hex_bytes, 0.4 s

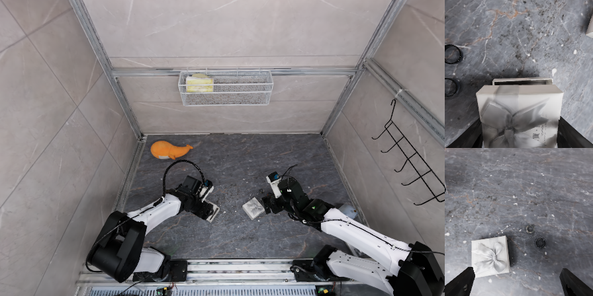R 204 765 378, -29 73 62, 90 0 43, 94. L -80 849 357, 39 90 20, 80 -22 -56, 72. Camera 901, 0 76 64, 100 0 0

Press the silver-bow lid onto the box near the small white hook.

80080080080080080001083A88083B81E7D481042D
